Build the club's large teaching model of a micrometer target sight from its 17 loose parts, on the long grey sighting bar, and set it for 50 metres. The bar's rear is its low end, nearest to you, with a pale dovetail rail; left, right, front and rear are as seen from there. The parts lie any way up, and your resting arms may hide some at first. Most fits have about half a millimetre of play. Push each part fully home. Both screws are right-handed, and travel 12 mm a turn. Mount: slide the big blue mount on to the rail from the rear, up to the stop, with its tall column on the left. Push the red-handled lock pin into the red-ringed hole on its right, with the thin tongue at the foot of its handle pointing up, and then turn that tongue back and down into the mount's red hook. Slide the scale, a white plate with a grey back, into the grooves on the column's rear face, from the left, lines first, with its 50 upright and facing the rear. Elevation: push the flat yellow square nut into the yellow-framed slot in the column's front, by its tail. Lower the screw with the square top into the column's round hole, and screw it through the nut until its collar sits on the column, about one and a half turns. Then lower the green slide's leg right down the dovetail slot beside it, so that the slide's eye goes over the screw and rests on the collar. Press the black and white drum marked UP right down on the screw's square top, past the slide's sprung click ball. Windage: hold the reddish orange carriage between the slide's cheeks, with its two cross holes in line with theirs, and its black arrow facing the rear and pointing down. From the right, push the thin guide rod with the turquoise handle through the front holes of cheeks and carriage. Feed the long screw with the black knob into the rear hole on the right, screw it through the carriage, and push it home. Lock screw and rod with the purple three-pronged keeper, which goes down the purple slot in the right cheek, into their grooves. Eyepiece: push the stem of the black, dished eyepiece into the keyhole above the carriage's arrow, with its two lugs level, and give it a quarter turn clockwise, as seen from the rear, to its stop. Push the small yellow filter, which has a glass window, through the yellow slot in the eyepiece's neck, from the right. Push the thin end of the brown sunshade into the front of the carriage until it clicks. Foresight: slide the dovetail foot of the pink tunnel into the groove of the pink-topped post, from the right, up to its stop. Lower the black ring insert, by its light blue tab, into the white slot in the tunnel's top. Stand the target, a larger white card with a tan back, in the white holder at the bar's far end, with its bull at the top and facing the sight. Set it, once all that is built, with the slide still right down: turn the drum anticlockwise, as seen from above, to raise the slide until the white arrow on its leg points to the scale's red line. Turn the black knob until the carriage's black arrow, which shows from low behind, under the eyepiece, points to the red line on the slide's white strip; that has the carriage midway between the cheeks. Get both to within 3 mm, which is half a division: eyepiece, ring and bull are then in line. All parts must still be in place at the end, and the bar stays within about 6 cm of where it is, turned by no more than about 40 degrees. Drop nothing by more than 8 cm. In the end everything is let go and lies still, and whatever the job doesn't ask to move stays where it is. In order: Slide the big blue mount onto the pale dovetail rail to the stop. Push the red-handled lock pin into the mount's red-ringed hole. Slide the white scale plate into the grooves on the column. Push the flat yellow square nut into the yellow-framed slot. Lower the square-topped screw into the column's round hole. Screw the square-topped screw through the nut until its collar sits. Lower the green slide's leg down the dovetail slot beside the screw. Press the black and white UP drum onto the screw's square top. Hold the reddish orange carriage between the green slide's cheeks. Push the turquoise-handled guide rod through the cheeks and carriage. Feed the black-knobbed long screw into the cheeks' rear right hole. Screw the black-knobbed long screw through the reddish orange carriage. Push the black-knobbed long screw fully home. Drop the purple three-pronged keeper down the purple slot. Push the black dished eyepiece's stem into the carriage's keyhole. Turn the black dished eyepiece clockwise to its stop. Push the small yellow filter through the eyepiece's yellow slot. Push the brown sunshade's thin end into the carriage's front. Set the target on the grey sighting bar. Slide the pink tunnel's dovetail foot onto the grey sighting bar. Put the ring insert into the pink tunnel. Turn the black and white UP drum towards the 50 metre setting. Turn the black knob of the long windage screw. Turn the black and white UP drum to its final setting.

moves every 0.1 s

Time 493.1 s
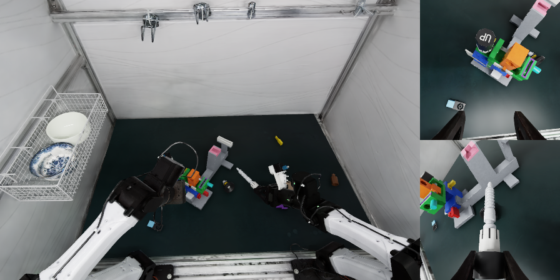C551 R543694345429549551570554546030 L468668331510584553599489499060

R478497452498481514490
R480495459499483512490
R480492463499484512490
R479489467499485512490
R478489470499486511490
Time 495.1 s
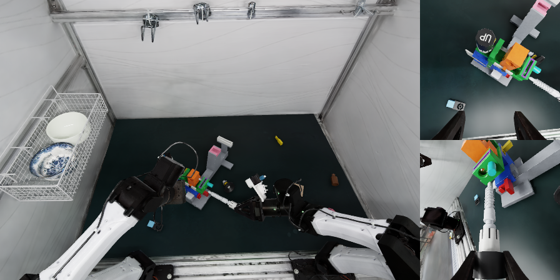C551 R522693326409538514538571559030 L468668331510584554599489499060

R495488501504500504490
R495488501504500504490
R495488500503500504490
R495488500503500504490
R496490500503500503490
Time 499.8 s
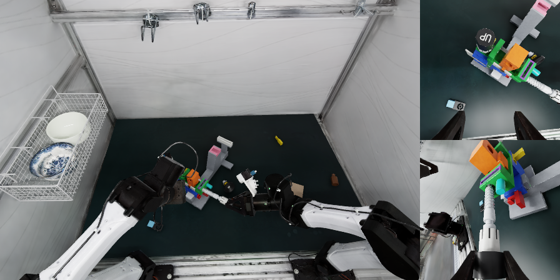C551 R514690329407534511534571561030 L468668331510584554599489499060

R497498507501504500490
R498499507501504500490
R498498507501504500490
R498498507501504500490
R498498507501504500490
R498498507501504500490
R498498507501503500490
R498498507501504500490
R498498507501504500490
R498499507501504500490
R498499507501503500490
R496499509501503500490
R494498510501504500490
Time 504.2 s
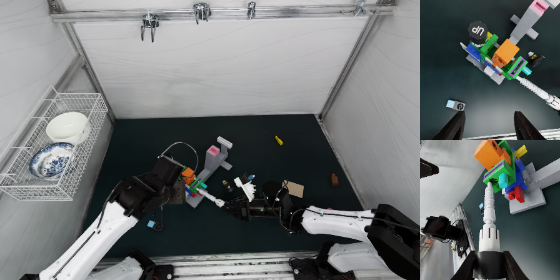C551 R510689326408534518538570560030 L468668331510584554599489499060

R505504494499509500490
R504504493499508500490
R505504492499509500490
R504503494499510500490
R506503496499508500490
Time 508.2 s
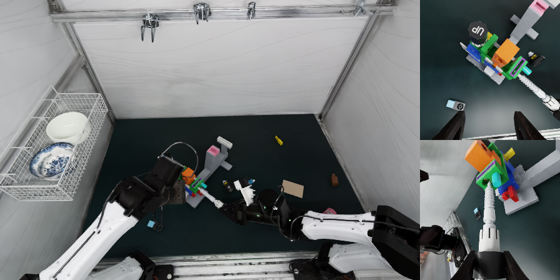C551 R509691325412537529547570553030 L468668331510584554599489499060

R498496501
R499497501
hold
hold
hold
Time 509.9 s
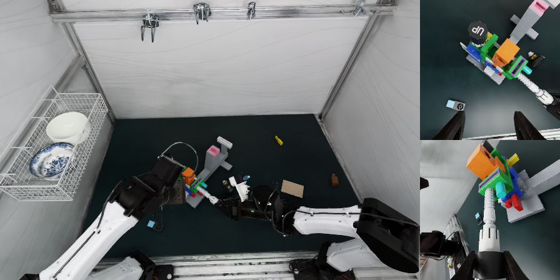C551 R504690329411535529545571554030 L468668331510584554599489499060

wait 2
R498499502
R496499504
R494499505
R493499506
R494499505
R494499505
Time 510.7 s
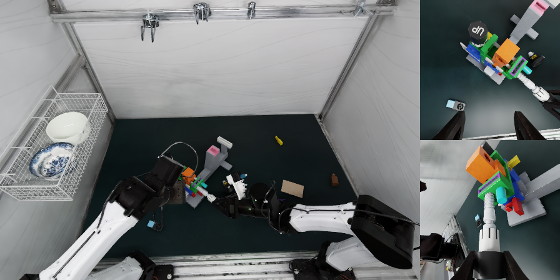C551 R502690330411535529545571554030 L468668331510584554599489499060

R494499506
R493499506
R495499504
R497499502
hold
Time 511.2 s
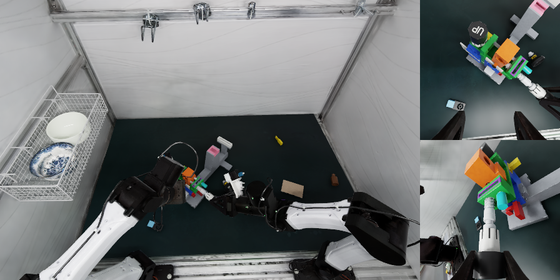C551 R500690332411535529546571554030 L468668331510584554599489499060

hold
R497499502
R495499504
R493499506
R493499506
R495499504
R495499504
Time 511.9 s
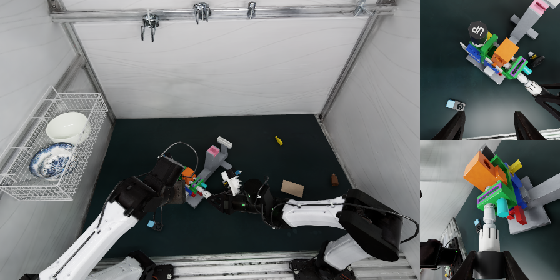C551 R498690334411535529545570554030 L468668331510584554599489499060

R495499505
R496499504
R498499502
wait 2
R497499502
R495499504
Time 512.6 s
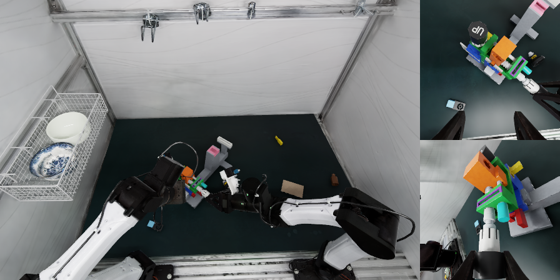C551 R497690335411535529545571554030 L468668331510584554599489499060

R494499506
R494499506
R494499506
R494499506500499501490
R496499504
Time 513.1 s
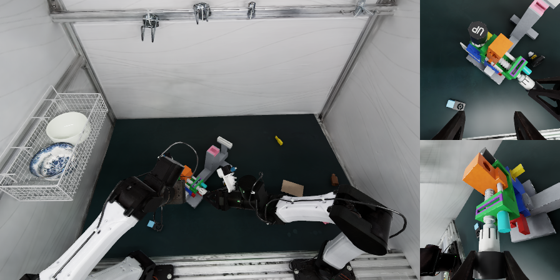C551 R494690337411535528545571554030 L468668331510584554599489499060

R498499502
hold
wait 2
R497499501
R496499503
R495498504
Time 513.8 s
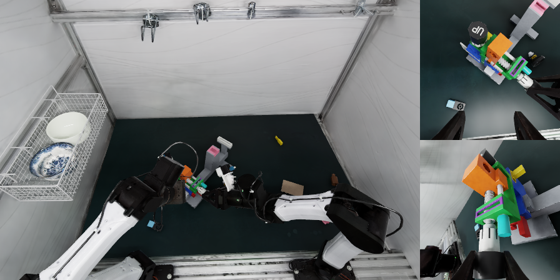C551 R493690338410535528545571555030 L468668331510584554599489499060

R495499504
R496499503
R498499502
hold
hold
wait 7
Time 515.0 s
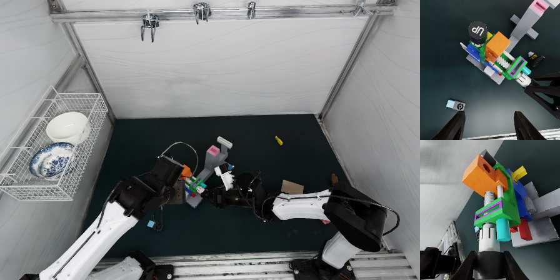C551 R492690339410535527544571555030 L468668331510584554599489499060

R499499501501501500528
R499499501501501500529
R500501500500501500520
R504509497
R505512496497500497500
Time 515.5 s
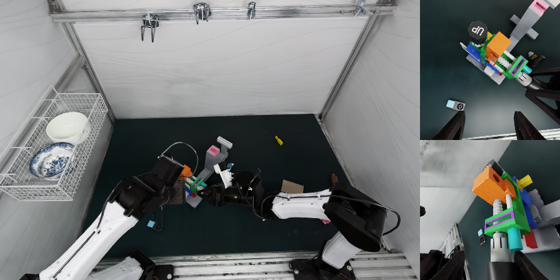C551 R491687340409531528542571557057 L468668331510584554599489499060

R505512496497500497500
R513509493497500497500
R521504491498500497500
R530495488500501498500
R534481489503501500500
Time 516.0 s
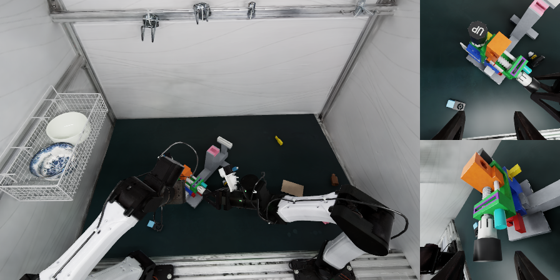C551 R497689337411535529545570555057 L468668331510584554599489499060

R525481489509500501500
R515489489514500500500
R509500488517500498500
R507500489520502498500
R505491489525502500500
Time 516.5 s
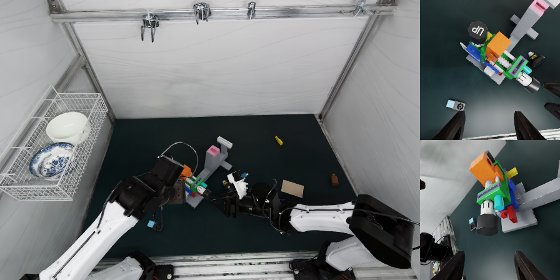C551 R504690332412533534547560565057 L468668331510584554599489499060

R505485491528503502500
R506483492530505503500
R507483493530506503500
R507482495530507503500
R507484498529509502500
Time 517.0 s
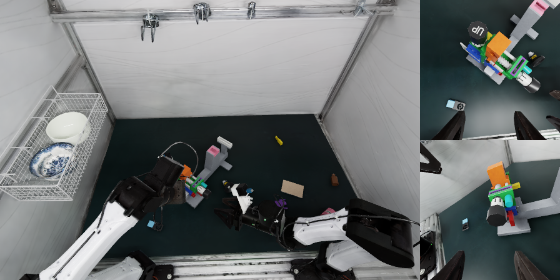C551 R506690327413521545550536579057 L468668331510584554599489499060

R504486502528510501500
R502486504526510501500
R498485508523510501500
R496485509520509502500
R492486511517508502500
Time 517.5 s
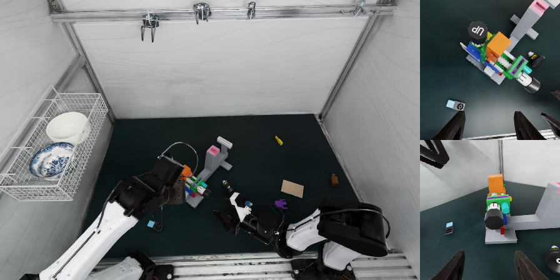C551 R506691328419510557558512580057 L468668331510584554599489499060

R488487512515507502500
R486485511513506503500
R487486508510504503500
R490489507507503503500
R491491506505502503500
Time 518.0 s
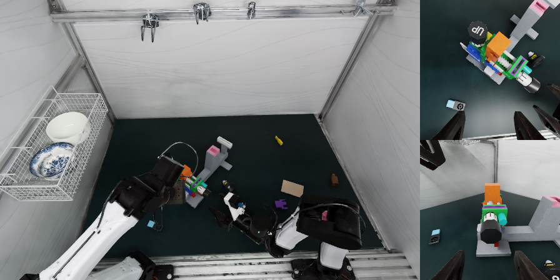C551 R502690332422504563563502578057 L468668331510584554599489499060

R491493505504501502500
R491495505503501502500
R491495506503501502500
R494496504
R496495503
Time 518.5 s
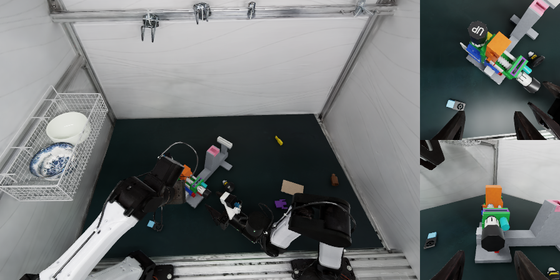C551 R499690334423501564564499577057 L468668331510584554599489499060

R498494501
R498495501
R498495502
R498495502
R498496501
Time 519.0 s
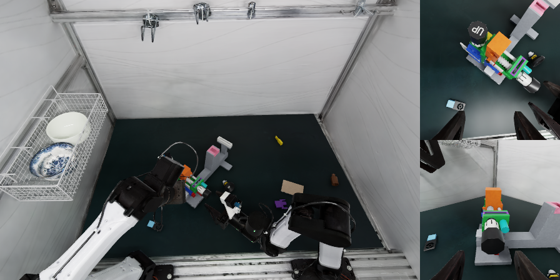C551 R499689334423500564564500577057 L468668331510584554599489499060

R498498500
hold
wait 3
R498501505501499500500
R496503509502498501500
R495503508502497501500
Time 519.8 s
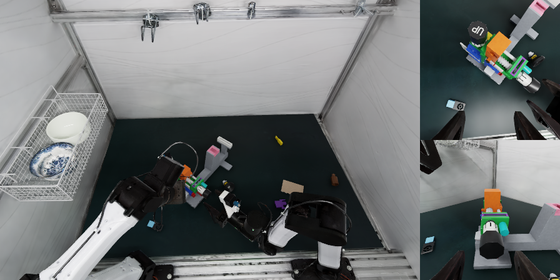C551 R498689335423499564564500577057 L468668331510584554599489499060

R494501507501497501500
R493496503501496501500
R491495503502496501500
R493499503501497500500
R493502503
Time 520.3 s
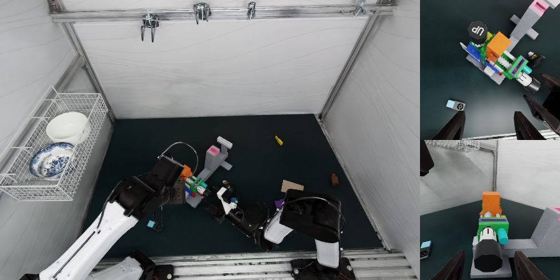C551 R496689338423497564564500577057 L468668331510584554599489499060

R493502503
R494502502
R497504501
R498506500499498498500
R499506499499498498500
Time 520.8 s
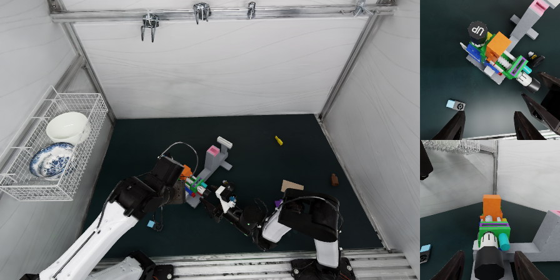C551 R494688339423495563563500577057 L468668331510584554599489499060

R499506499499498498500
R499505499
R499505500
R499505500
R500504500
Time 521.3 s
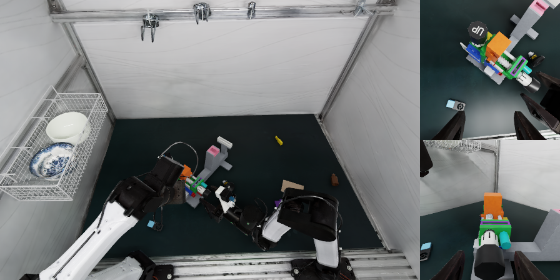C551 R494689339422496562562500578057 L468668331510584554599489499060

R500502499
hold
hold
hold
hold
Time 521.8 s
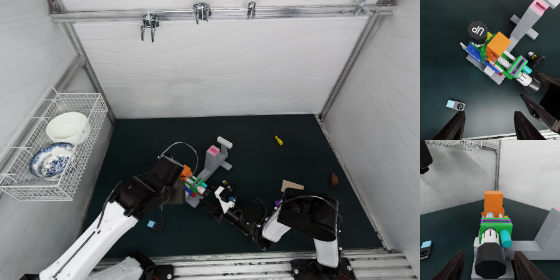C551 R494690339421497562562499579057 L468668331510584554599489499060

R500499500500500500460
R500499500500500500460
R500499500500500500478
R500499500500500500488
R500499500500500500488
R500499500500500500488
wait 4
R499499501
R498499501
R498498501491500508490
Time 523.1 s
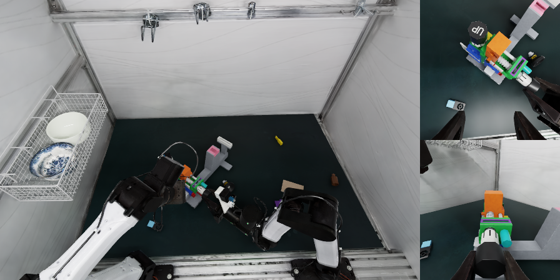C551 R494690339421497562562500579030 L468668331510584554599489499060

R498498501481499517490
R498499502465498530490
R498498502453498540490
R497499502445497547490
R497499502440497550490
